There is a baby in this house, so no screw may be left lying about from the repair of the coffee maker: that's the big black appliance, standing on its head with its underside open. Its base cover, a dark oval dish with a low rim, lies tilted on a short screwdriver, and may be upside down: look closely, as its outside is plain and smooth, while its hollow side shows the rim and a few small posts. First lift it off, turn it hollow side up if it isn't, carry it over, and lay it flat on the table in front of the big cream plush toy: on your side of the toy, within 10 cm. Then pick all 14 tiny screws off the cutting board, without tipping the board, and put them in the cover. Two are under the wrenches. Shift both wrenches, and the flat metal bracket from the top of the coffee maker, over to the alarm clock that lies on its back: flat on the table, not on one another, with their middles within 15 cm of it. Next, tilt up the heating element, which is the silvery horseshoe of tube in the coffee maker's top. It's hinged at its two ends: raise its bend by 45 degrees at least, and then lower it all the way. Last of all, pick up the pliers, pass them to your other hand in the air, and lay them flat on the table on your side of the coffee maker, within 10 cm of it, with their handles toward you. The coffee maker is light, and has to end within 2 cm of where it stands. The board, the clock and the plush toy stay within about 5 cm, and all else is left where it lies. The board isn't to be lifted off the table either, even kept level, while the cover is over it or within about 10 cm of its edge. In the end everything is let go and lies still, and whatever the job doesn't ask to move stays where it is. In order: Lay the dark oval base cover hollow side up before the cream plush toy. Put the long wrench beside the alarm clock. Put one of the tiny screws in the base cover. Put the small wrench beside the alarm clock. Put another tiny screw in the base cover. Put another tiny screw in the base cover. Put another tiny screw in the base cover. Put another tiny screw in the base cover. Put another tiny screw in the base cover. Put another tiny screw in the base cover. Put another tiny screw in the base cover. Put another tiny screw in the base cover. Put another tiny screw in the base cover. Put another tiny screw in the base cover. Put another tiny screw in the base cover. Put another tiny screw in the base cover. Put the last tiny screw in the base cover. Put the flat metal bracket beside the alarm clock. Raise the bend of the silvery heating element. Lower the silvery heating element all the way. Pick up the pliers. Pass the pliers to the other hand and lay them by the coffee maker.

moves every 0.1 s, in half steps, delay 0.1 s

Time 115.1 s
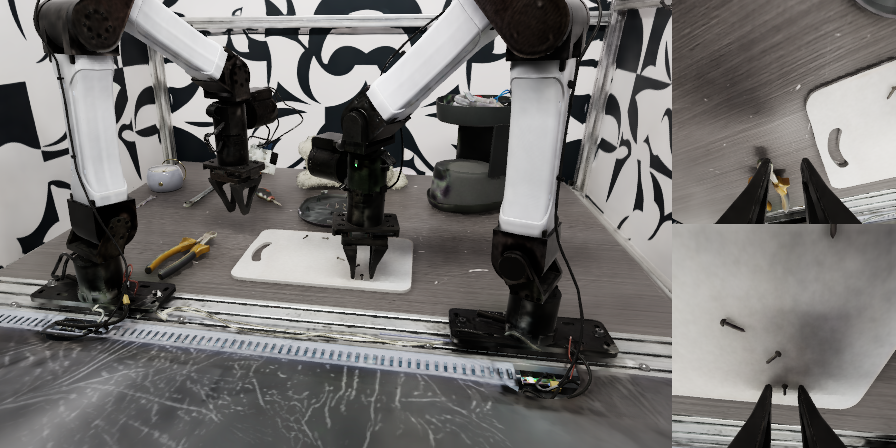C523 R510595419499600501600501499024 L451584462501600501585499448027

R500514500
R500510500497500497476
R500508500499500498476
R498502499498500501491
hold
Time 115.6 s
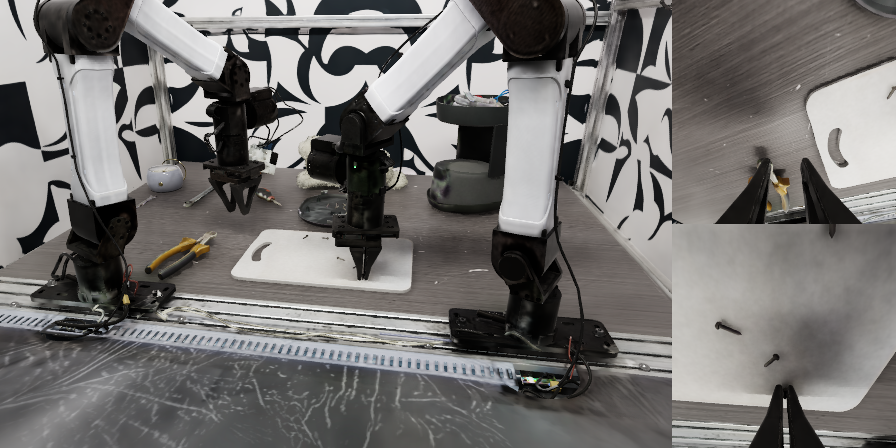C523 R510595419500600500600500499004 L451584462501600501585499448027

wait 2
R496488501
R497474503
R498444523499506502496
R498416544501510504496
R498424590505526509496
R506444621507542511496
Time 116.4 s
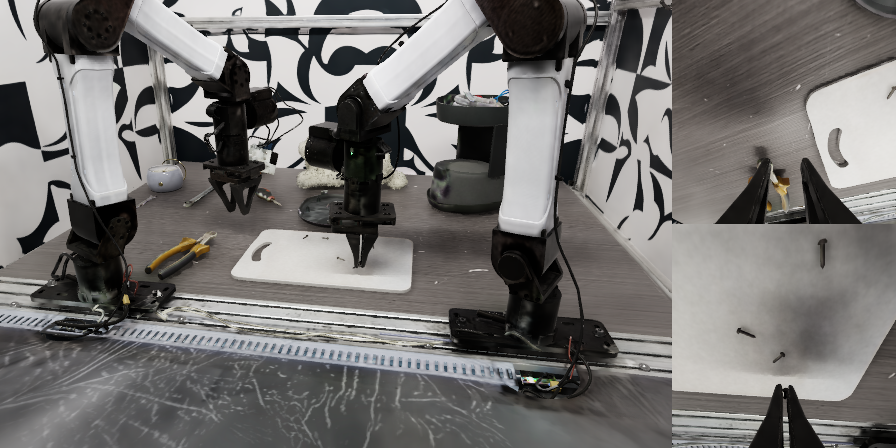C523 R509591422500600501600500497004 L451584462501600501585499448027

R511472646508552512496
R507488656508558512496
R502490665511560516496
R494484674516564520496
R491480679517564522496
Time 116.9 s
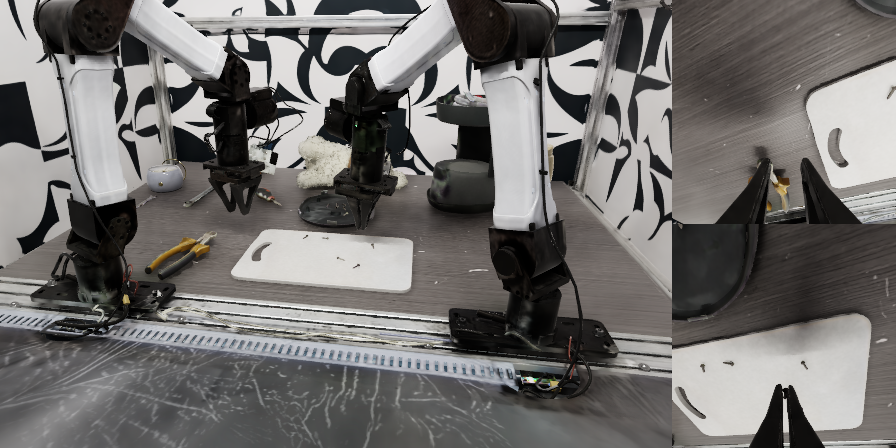C523 R511586449496600507593506464004 L451584462501600501585499448027

R492480676517566522496
R493490657516558520496
R496498636513550517496
R498514590508534512496
R497526559507520509496
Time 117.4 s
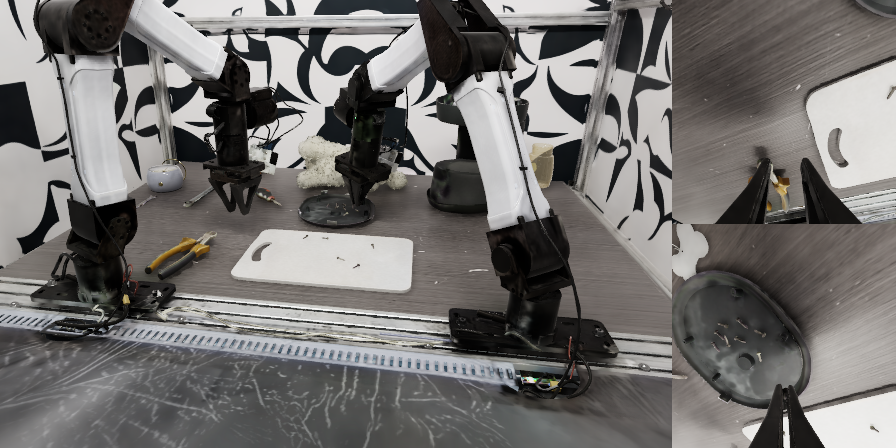C523 R510587483490598519570521432004 L451584462501600501585499448027

R502524531504510505496
R500518523504506505496
R503510518505504505496
R504508514
R505506511
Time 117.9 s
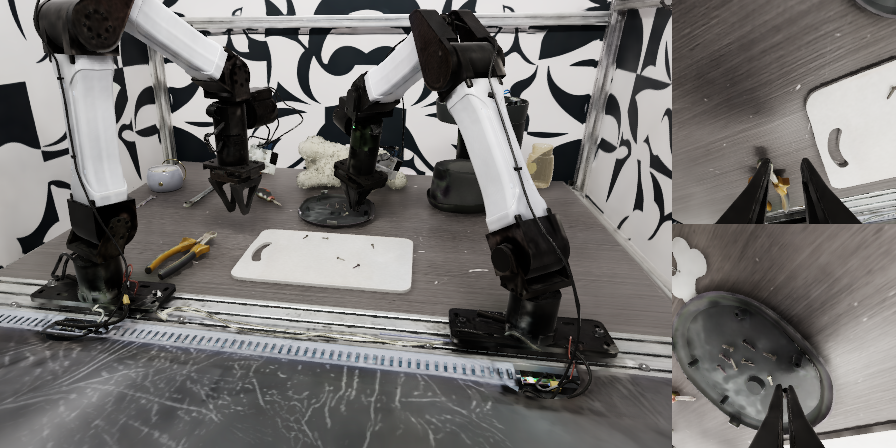C523 R509592488490597521566522428004 L451584462501600501585499448027

R505500511
R505498511
R507498509
R507498509
R506498507
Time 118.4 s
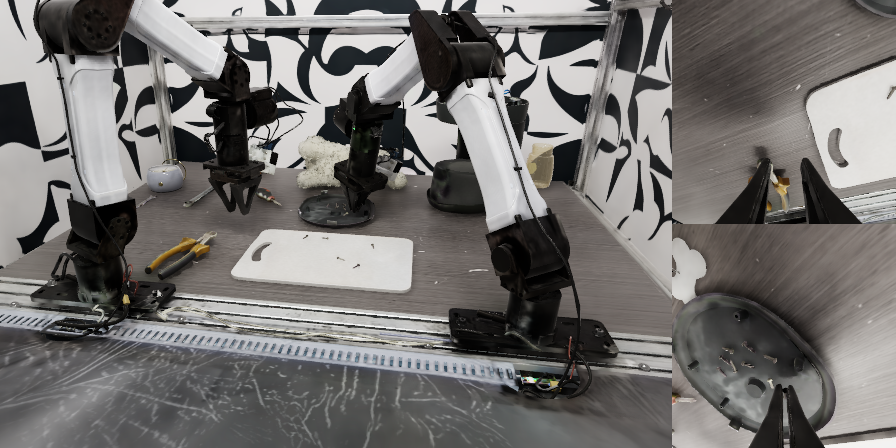C523 R509593488489597522565524428004 L451584462501600501585499448027

R503500503
hold
hold
hold
hold
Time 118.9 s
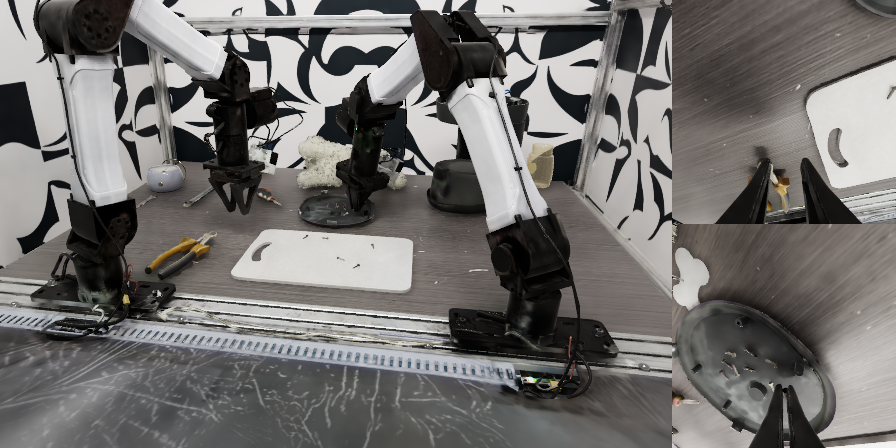C523 R510593489489597523564525428004 L451584462501600501585499448027

R500496500498498501514
R500494500500500500512
R499482490499500498513
R501468481
R501452442495498497507
R501434406493498496506
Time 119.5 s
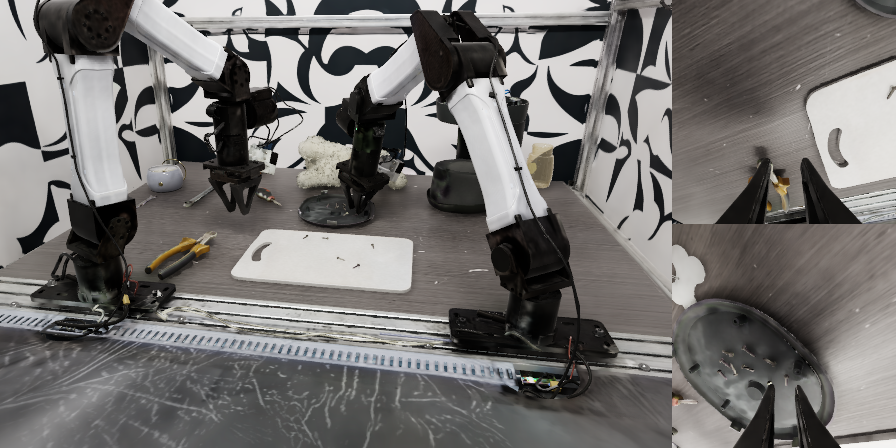C523 R510593488489597521564524427019 L451584462501600501585499448027

R496432364490498494500
R488438342490496492500
R489460325485498490500
R498476320482500488500
R504482327482502486500
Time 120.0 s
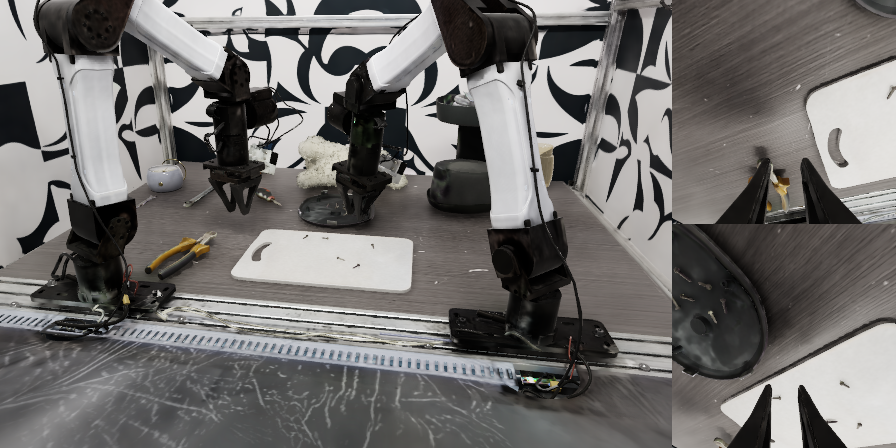C523 R509586464491599513567516428024 L451584462501600501585499448027

R506482332482502486500
R506490362487504489500
R508506384489504491500
R511514428492506492500
R508516462496506495500
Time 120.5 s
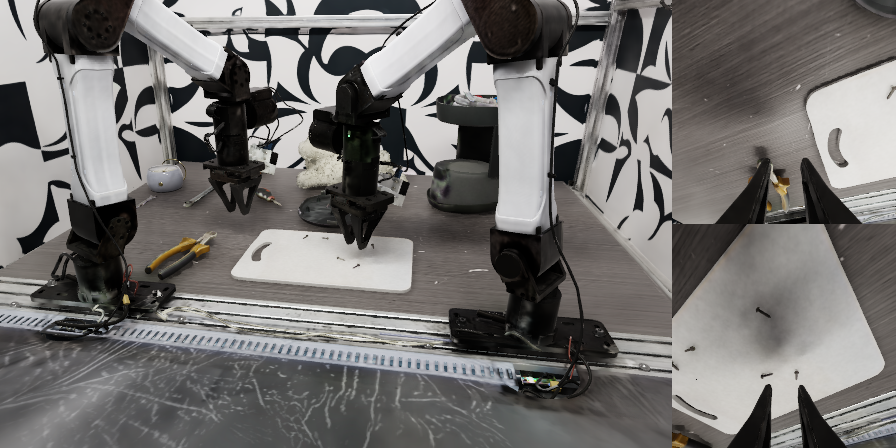C523 R508587433497600501569503428024 L451584462501600501585499448027

R501504489
R498498494
R497494497
R498492494
R500494494
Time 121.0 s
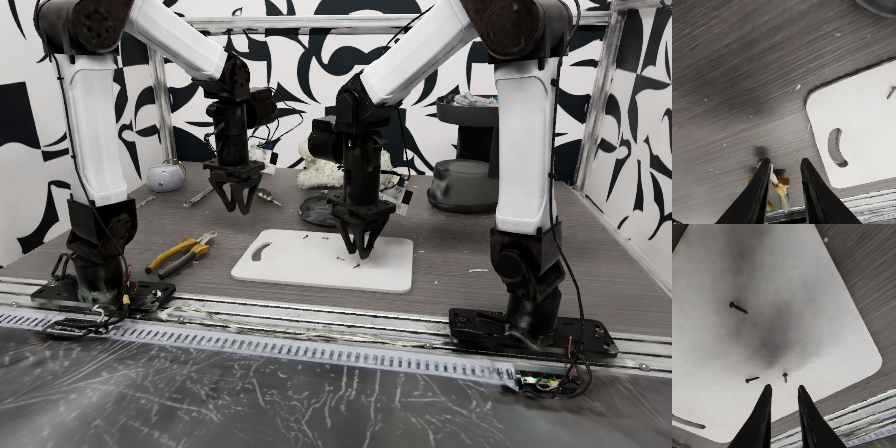C523 R509590429499600499567500426024 L451584462501600501585499448027

R502494491
R502494493
R505494495
R506494498
R506494498
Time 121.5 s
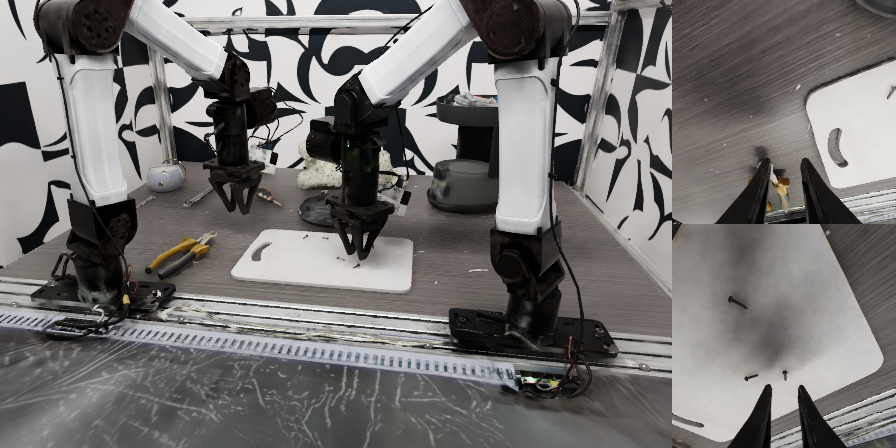C523 R508590428499600499567500426024 L451584462501600501585499448027

R506494498
R504496499
hold
hold
hold
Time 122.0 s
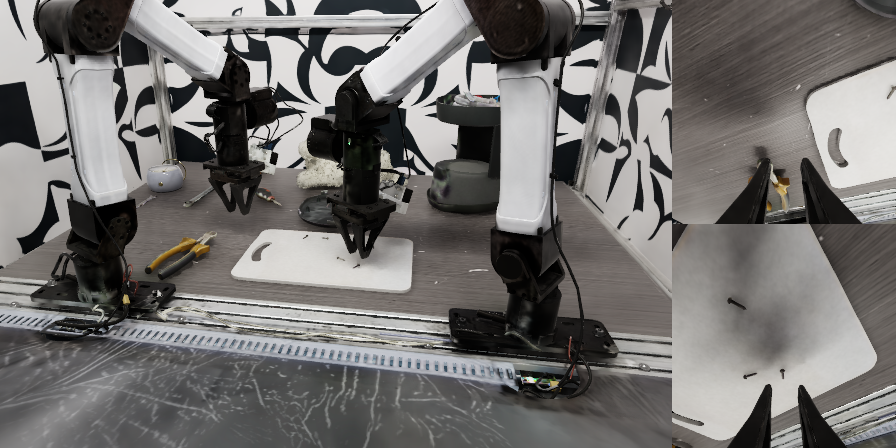C523 R509589428499600500567500426024 L451584462501600501585499448027

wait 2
R496512501500496500500
R494524502498492501500
R492534502500490500500
R489542505501488502500
R489544505501488502500
R489540507501490502500
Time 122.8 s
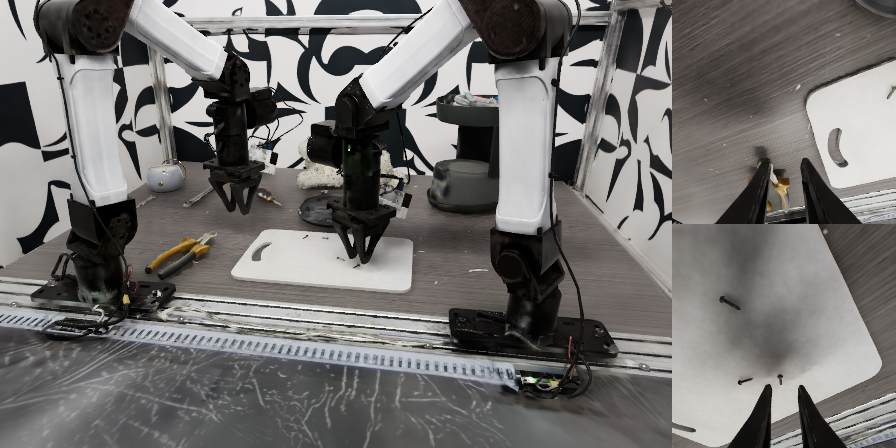C523 R509592427500600499569500428024 L451584462501600501585499448027

R489528507501494502500
R489520507
R491516507
R493514504
R495514504
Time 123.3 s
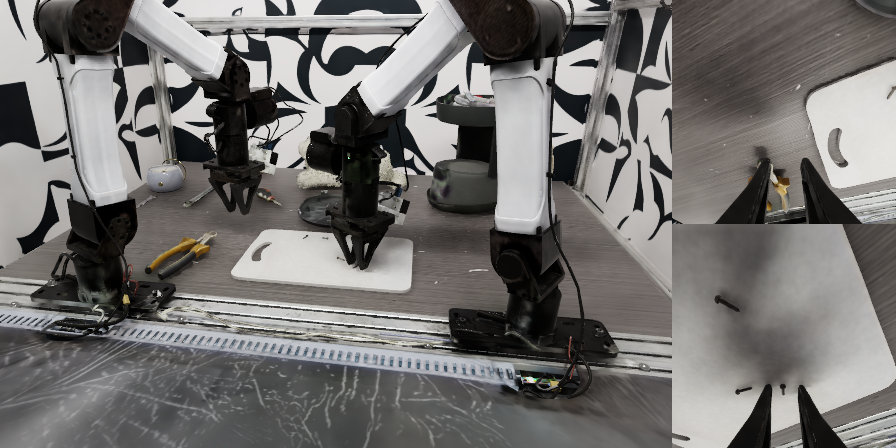C523 R509594428499600500570501429024 L451584462501600501585499448027

R495514504
R495512504498496501476
R497508503498496501476
R497508503498496501491
R497508503
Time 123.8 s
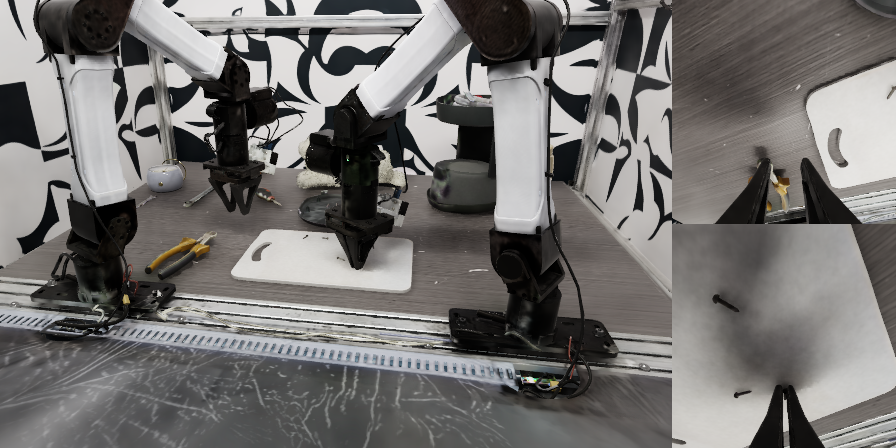C523 R508595428500600500571500430004 L451584462501600501585499448027

R497506503
R497508503
R495492505
R496478507
R495448528502498501496
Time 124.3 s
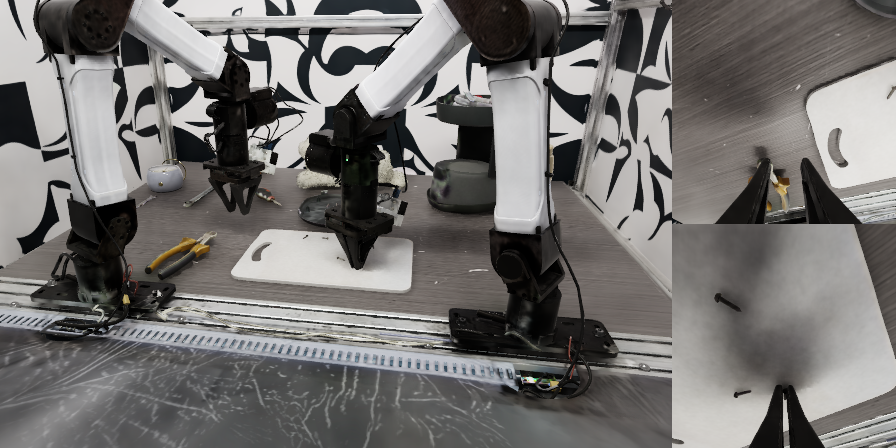C523 R508595428500600499572500431004 L451584462501600501585499448027

R495420549505498503496
R497426594512492505496
R504448628516486504496
R510476651517480502496
R508488664519474501496
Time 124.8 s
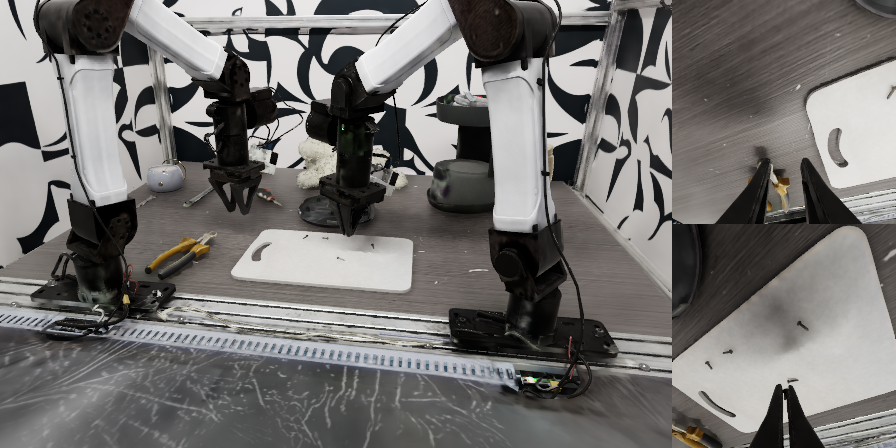C523 R505586444495600506574508433004 L451584462501600501585499448027

R501484672524472504496
R495478678529470507496
R493482664527472507496
R493488649525474508496
R495508601518482505496
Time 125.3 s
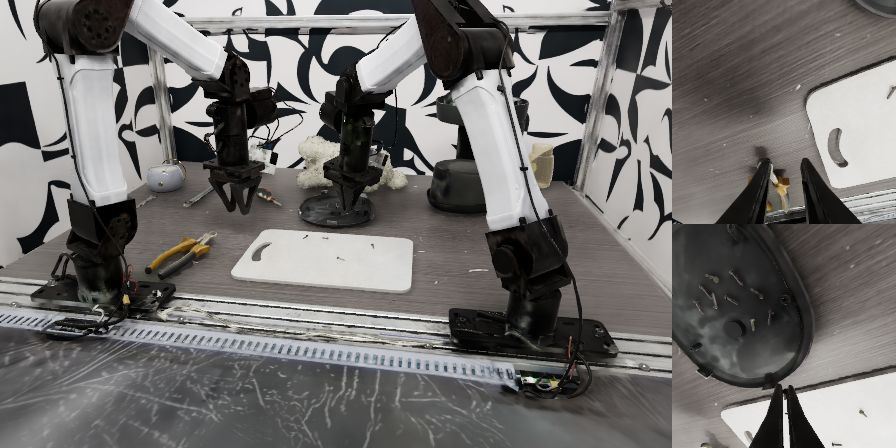C523 R505587476491598516582516446004 L451584462501600501585499448027

R495522564512488505496
R494520531507492504496
R494512522505496505496
R492502517506498507496
R494498514506500507496
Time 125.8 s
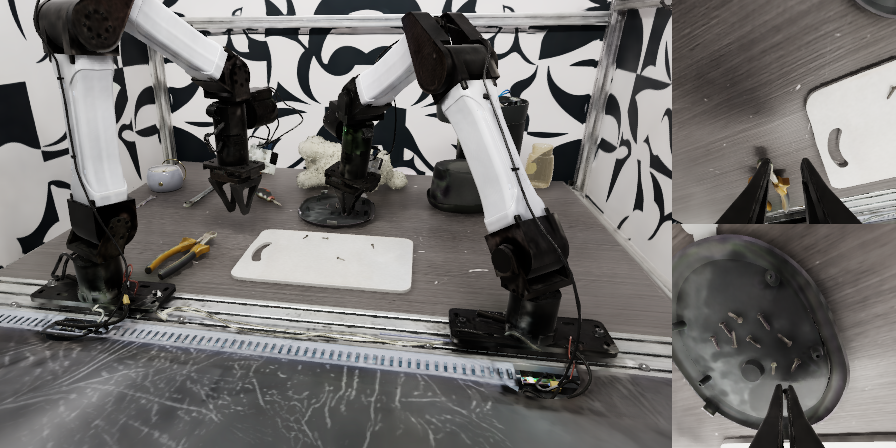C523 R505593485491598519586518452004 L451584462501600501585499448027

R496496509504500505496
R498496507
R499496504
R499496504
R499496504
R499496504
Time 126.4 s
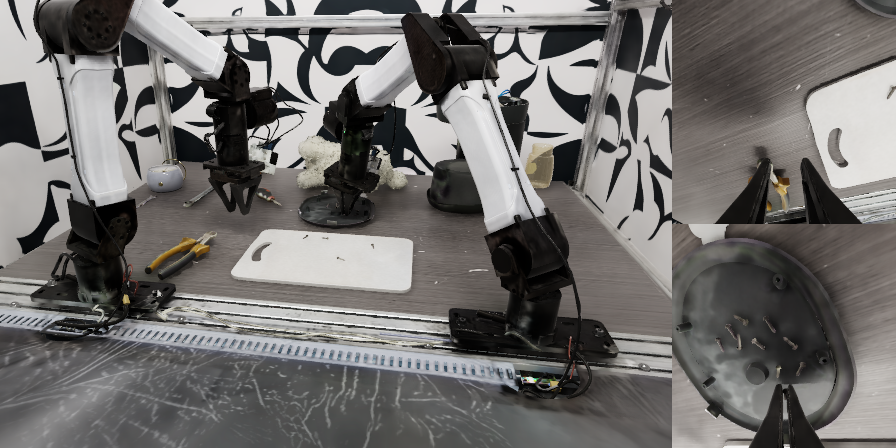C523 R504594486489597521586520453004 L451584462501600501585499448027

R501496504
R503496503
R503496503
hold
hold
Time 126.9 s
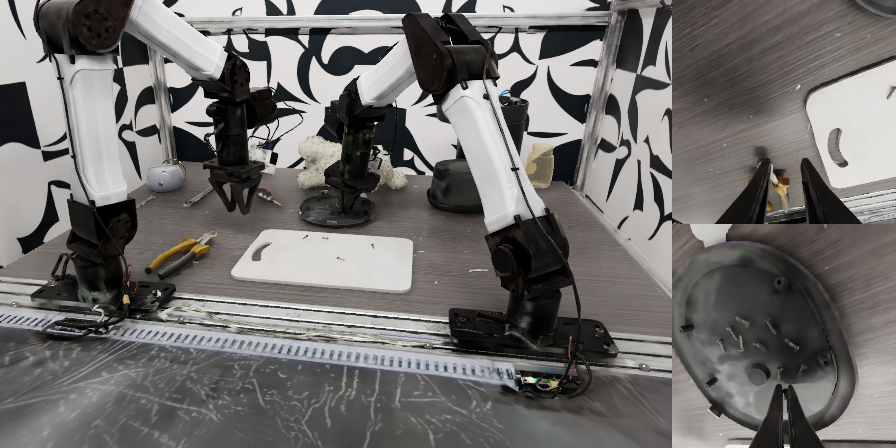C523 R504594487488597521586521452004 L451584462501600501585499448027

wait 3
R498494501500500500514
R498492501500500500512
R500480494500500500513
R503470489
R510452460497488497507
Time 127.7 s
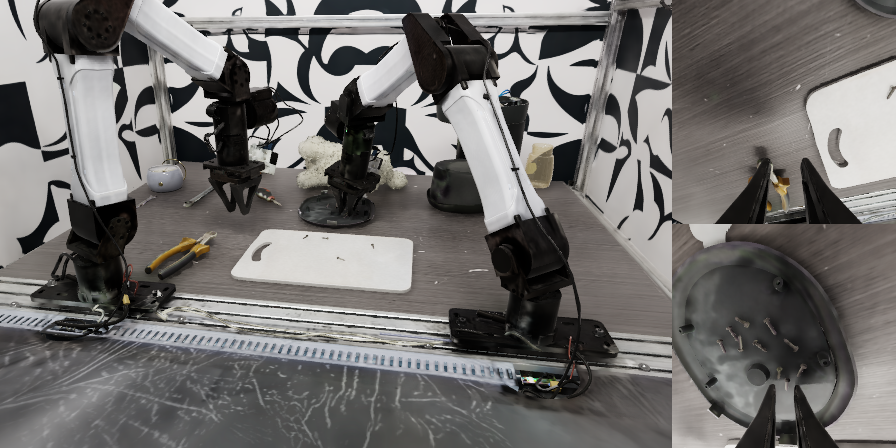C523 R505594487488597521586520452017 L451584462501600501585499448027

R517432433496476493506
R528434389490448486505
R535446362486428481500
R536470343481414476500
R534486335476406473500
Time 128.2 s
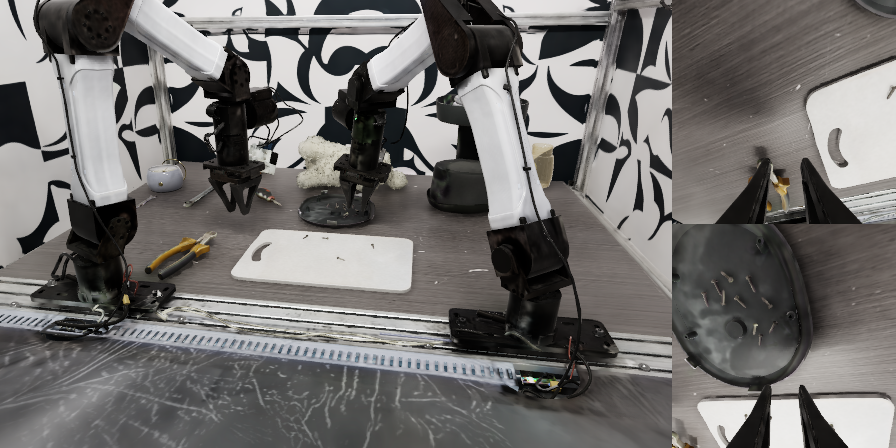C523 R510586472491599514595513471025 L451584462501600501585499448027

R528504362479418477500
R525514387483432482500
R516518431491456490500
R510518462496472495500
R503504487501486498500
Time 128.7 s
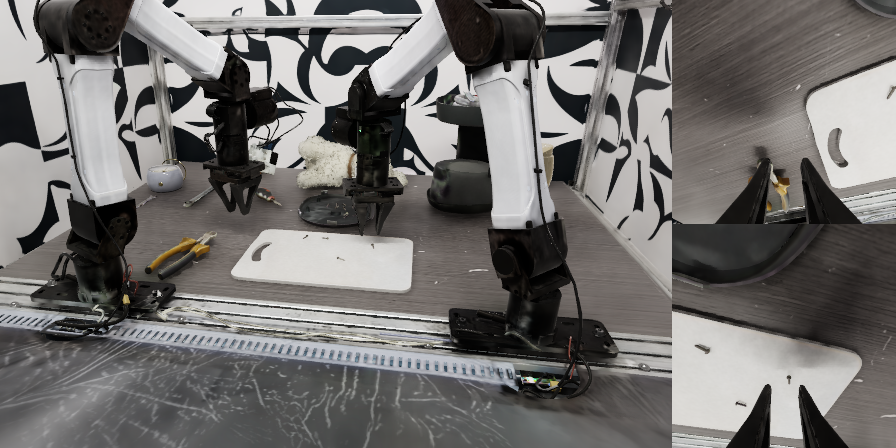C523 R515590451500600499599500511025 L451584462501600501585499448027

R497494497504492501500
R496490499504494501500
R497490497
R498490494
R498490494
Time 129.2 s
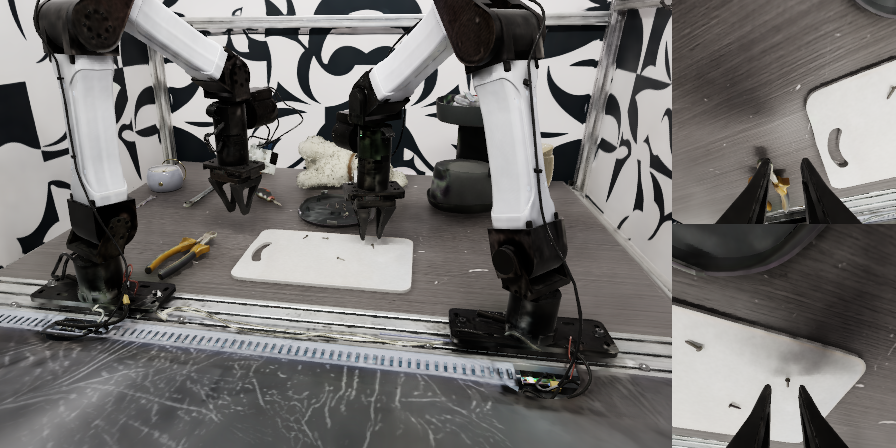C523 R515591450500600499599500516025 L451584462501600501585499448027

R498490494
R498490494
R501494496
R503498497
R505502496
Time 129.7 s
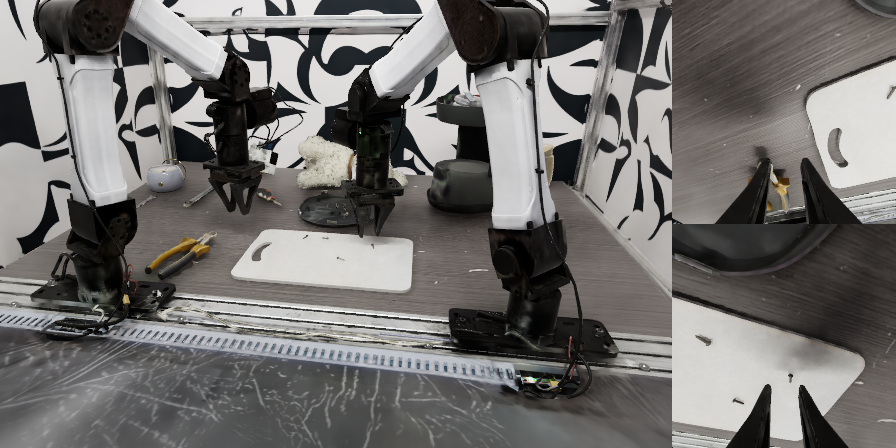C523 R515590449499600501598501518025 L451584462501600501585499448027

R503502497
R503502497
hold
hold
hold
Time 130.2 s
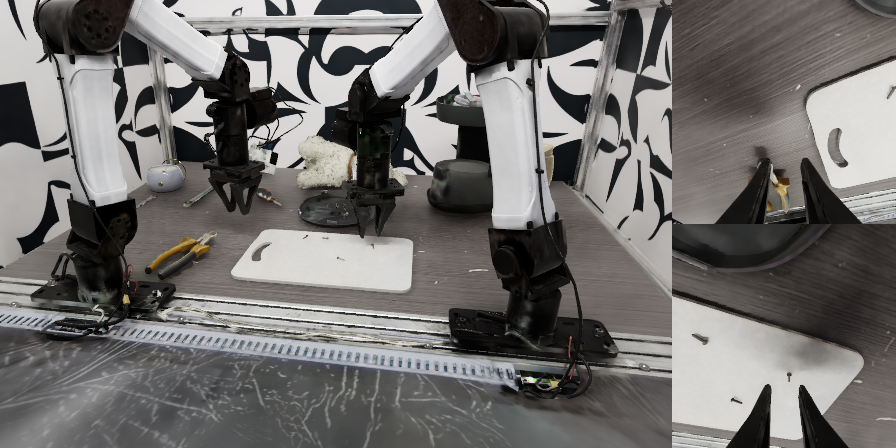C523 R515590449500600500598500518025 L451584462501600501585499448027

R503512497
R507524496500502500500
R507532496
R503532503
R497526511
R496524516
R496520516
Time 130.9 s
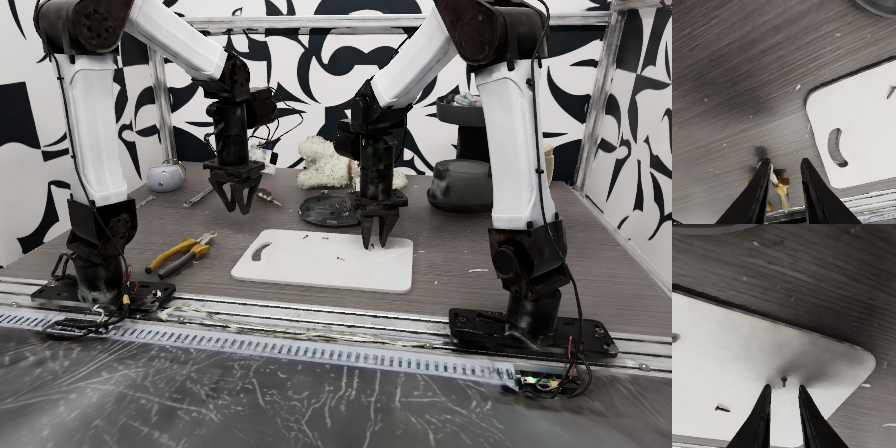C523 R517594446501600499598499518025 L451584462501600501585499448027

R497516513
R498514509
R500514506
R500514506
R502514506
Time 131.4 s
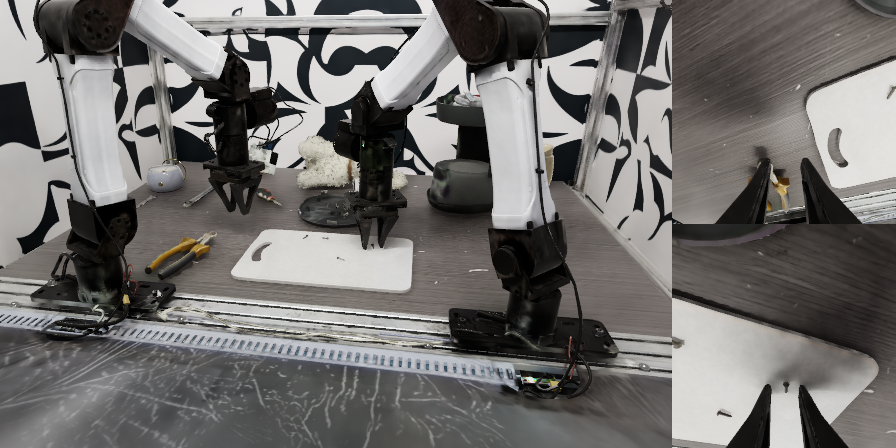C523 R516595447500600500598500518025 L451584462501600501585499448027

R502514506498502499474
R501512502498502499475
R500510500498502499490
R500508500
R499508498
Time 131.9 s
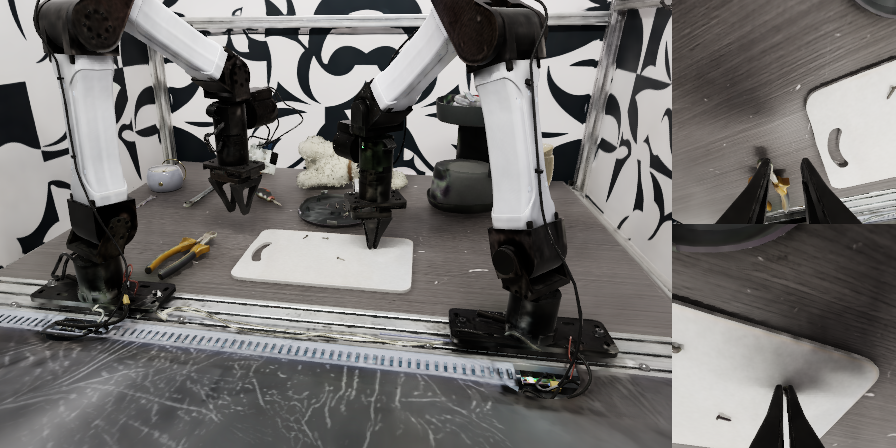C523 R516595448500600501598500518004 L451584462501600501585499448027

R499508498
R500496500
R501482502
R497454518500500500497
R493426533502498501497
R482424578514488506497
R478438610523480508497
R477468629527472509497
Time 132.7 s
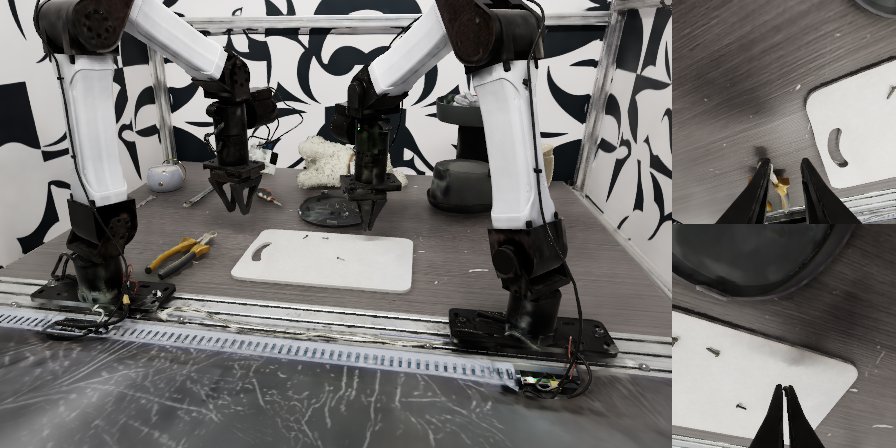C523 R513588456498600505598501519004 L451584462501600501585499448027

R475482637531468508497
R471492630530470510497
R470494624530474510497
R475502590523480508497
R480510557517486508497
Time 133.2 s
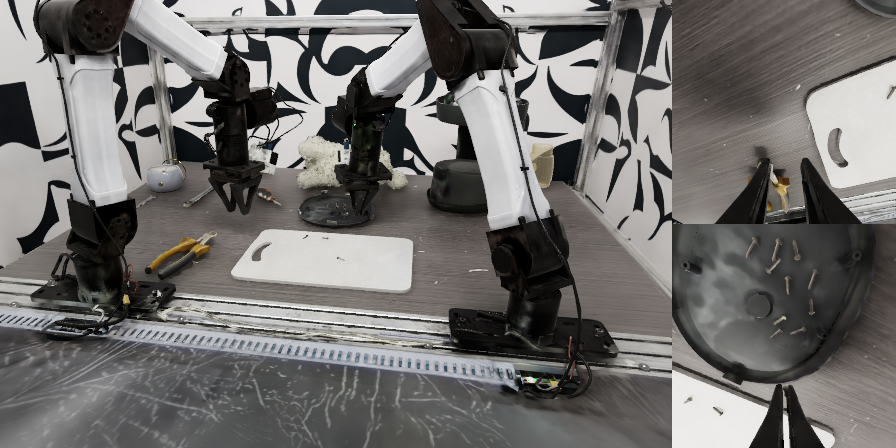C523 R510590478493598516594501533004 L451584462501600501585499448027

R484508531512492505497
R486502525510496506497
R490498517508498506497
R493498512507498504497
R494494508505498505497
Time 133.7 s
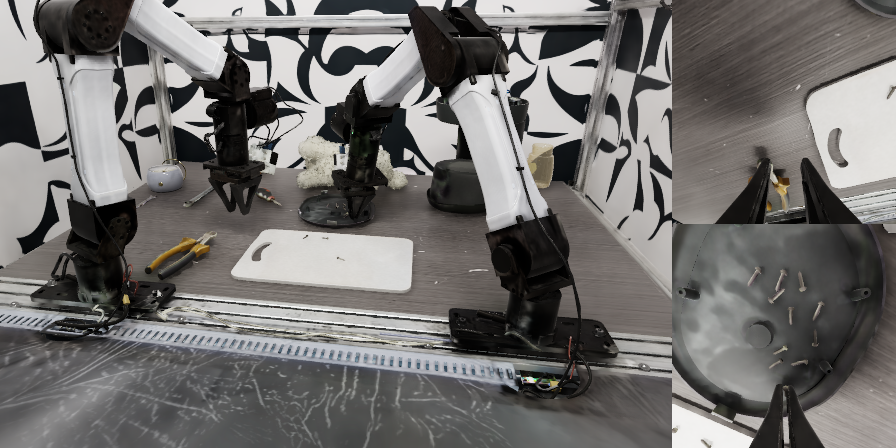C523 R508594482491598520593501536004 L451584462501600501585499448027

R496492507505498503497
R494490508505498503497
R496488507
R496490507
R497490505
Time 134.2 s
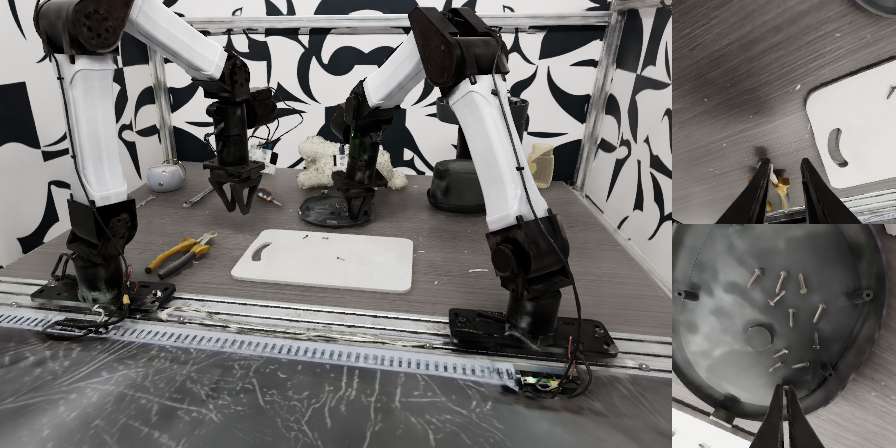C523 R508595483491597521593501537004 L451584462501600501585499448027

R497490505
R499492502
R499492502
R499492502
R501492502
R501492502
R501492502
R501492502
R500492500
R500492500
R500494500
R500494500
R500490500501500502514
R500488500501500502513
R498478492500500500514
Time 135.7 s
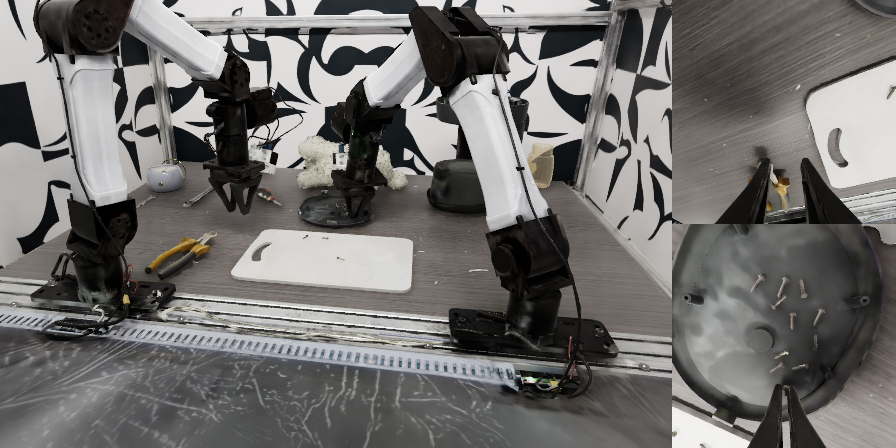C523 R508594483490597522593501537011 L451584462501600501585499448027

R497468482
R490456441495484495507
R484450403490472492505
R476466353483448484500
R466488323477430477500
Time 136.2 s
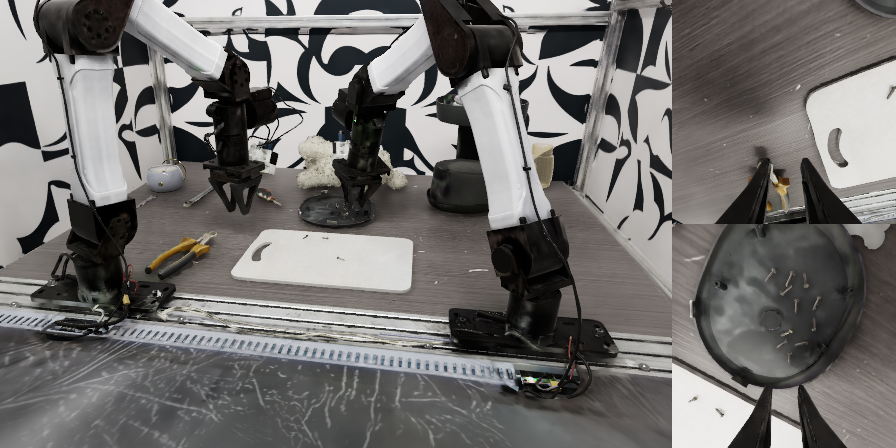C523 R508587479489597523592501540023 L451584462501600501585499448027

R468508308474420472500
R474516308473418470500
R484526334476428473500
R489530362479438477500
R500536415485460483500
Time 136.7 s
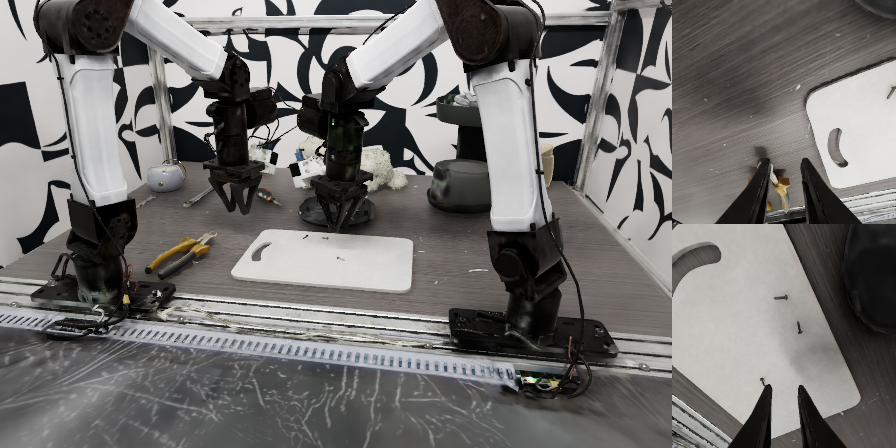C523 R499585443495600507560497580023 L451584462501600501585499448027

R506540453489478489500
R508530477492490492500
R503520487495494495500
R502516491495496495500
R502516491495498495500
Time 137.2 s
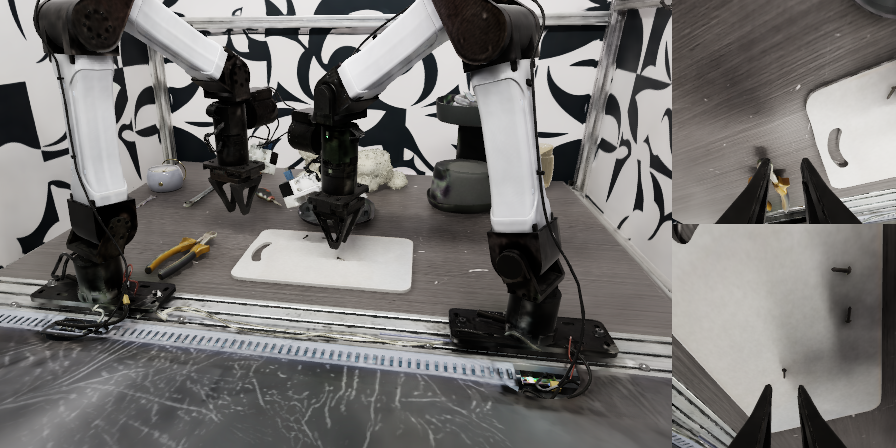C523 R499588436499600503549498587023 L451584462501600501585499448027

R503516489495498495500
R503516489495498495500
R504516491495498495500
R504514491495498495500
R504512491496498495500
R502508493
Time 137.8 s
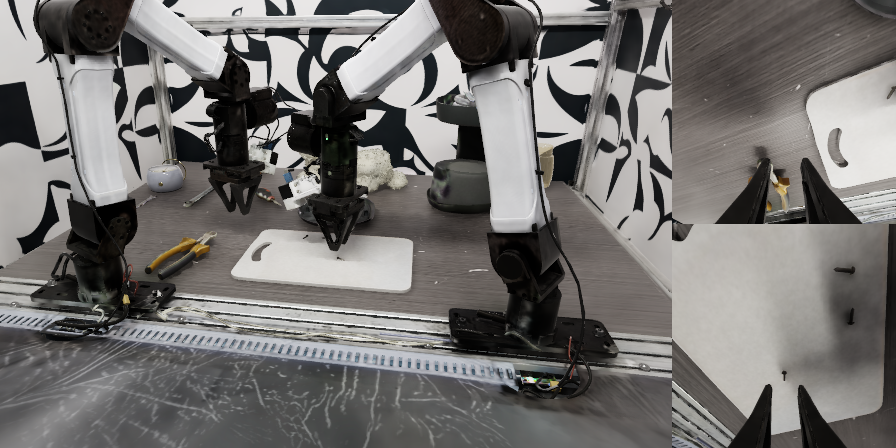C523 R500589436500600502548498587023 L451584462501600501585499448027

R500504494
R501502496
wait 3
R504510499499502498500
R506522500500504500500
R507530502
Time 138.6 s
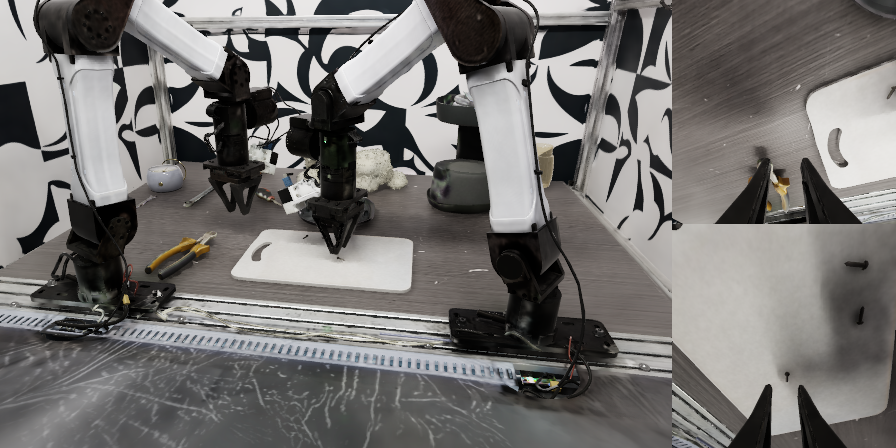C523 R500591435501600501548499588023 L451584462501600501585499448027

R504532505501506502500
R495524514504506505500
R492520515504506505500
R492510515505506505500
R493508512504504505500
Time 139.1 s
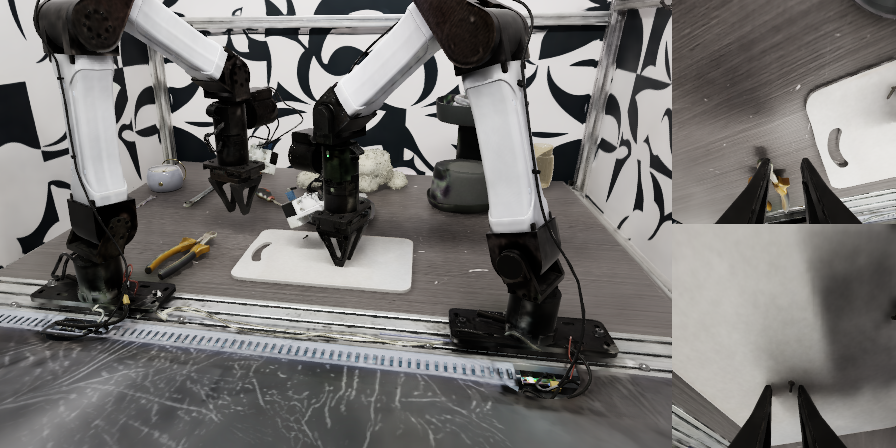C523 R502595433504600499548499588023 L451584462501600501585499448027

R494508514504506505500
R494508514504506505500
R494508514504506505500
R493508512504504505500
R491508513504504505476
R491508511504504505476
R494508508503504503491
R495508505
R497508505
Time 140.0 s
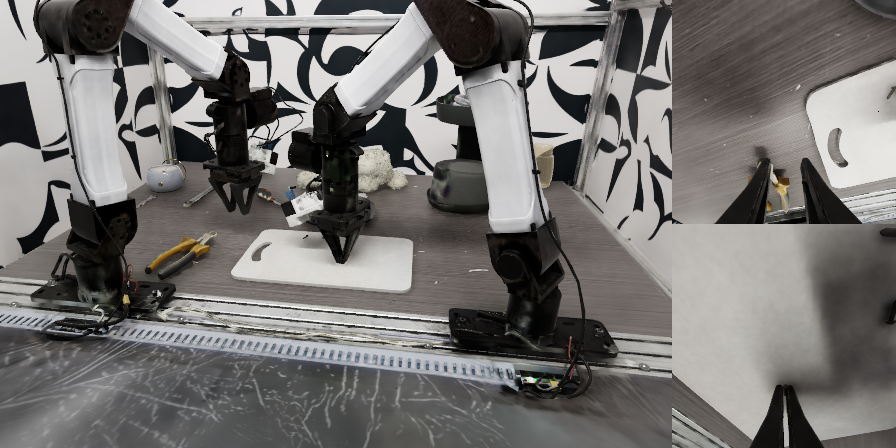C523 R501595434503600500548499588003 L451584462501600501585499448027

R495508505
R496492509
R497478511
R499448534504510505497
R499418556506516507497
R499420608512532513497
R505438638517546516497
R514468656515556519497
R512484665518562520497
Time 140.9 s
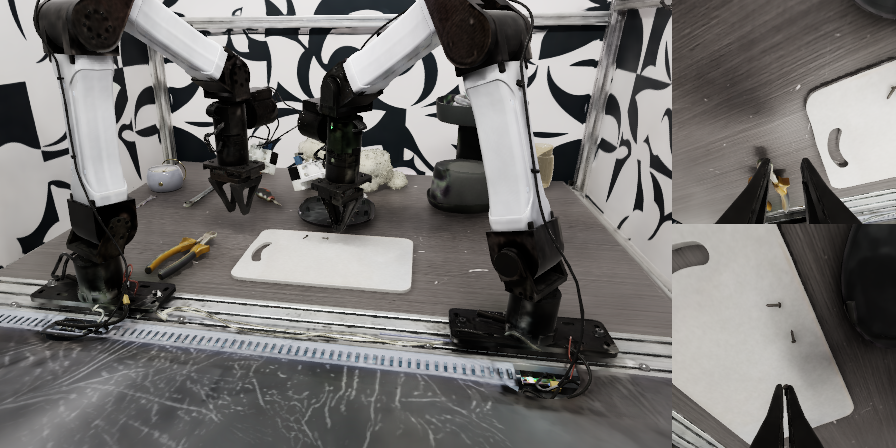C523 R501587452496600508563497578003 L451584462501600501585499448027

R503486661520558521497
R493480655523552523497
R489492613517536518497
R490508575514520513497
R492514538508510508497
